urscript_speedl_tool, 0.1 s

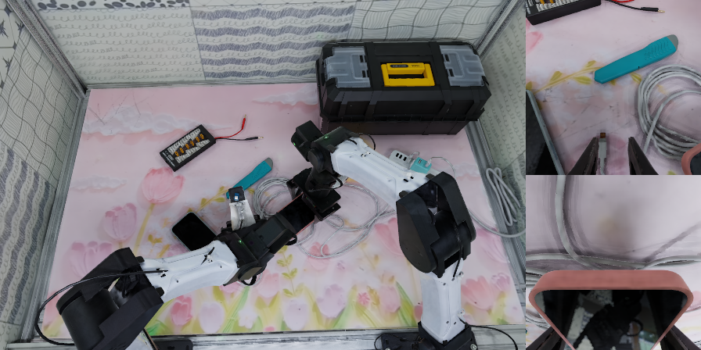R 96 875 343, -19 97 -17, 63 -1 -78, 73. L -57 859 307, -15 70 70, 97 -3 24, 25. Camera 921, -1 90 44, 100 1 0

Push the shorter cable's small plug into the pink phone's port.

speedl(in_tool([-0.005, 0.005, 0.021, -0.07, -0.01, 0.02]), a=5) # right
rq_move(87) # right
speedl(in_tool([0.000, 0.000, 0.000, 0.00, 0.00, 0.00]), a=5) # left
rq_move(185) # left
